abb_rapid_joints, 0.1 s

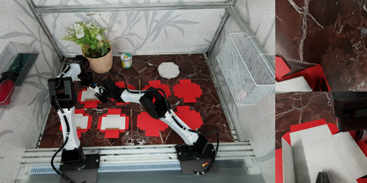R joints 49 154 116 6 -16 -9, 410 247 16, 32 79 -51, 93 -37 0, 2. L joints 1 136 110 -52 5 -71, 501 291 18, 17 -8 -98, 93 -32 19, 0. Camera -154 3 903, 54 -3 -84, -8 -100 -2
T_ROB_R: MoveAbsJ [48.8,153.8,116.3,5.6,-15.9,-9.4], vmax, fine, tool0;
T_ROB_R: g_MoveTo 1.7;
T_ROB_L: MoveAbsJ [0.5,136.3,109.7,-52.1,5.1,-71.2], vmax, fine, tool0;
T_ROB_L: g_MoveTo 0.0;

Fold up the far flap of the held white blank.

T_ROB_R: MoveAbsJ [48.9,154.9,115.9,2.0,-15.3,-9.3], vmax, fine, tool0;
T_ROB_R: g_MoveTo 2.4;
T_ROB_L: MoveAbsJ [0.6,136.0,109.2,-52.7,5.5,-71.2], vmax, fine, tool0;
